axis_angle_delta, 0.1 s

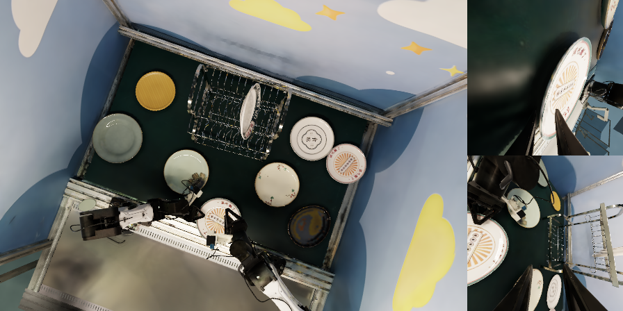R 156 -95 242, 57 64 -52, 61 9 79, 45. L 92 16 21, 1 -73 -68, -2 -68 73, 27. Camera 292 -72 1457, 7 3 -100, 34 -94 0

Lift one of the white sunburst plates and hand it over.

right position: 0.0 0.0 0.0; rotation: -0.13 0.93 0.35 0.1; gripper: 4.5
left position: 0.1 -0.9 0.1; rotation: -0.46 0.37 0.81 0.3; gripper: 2.4
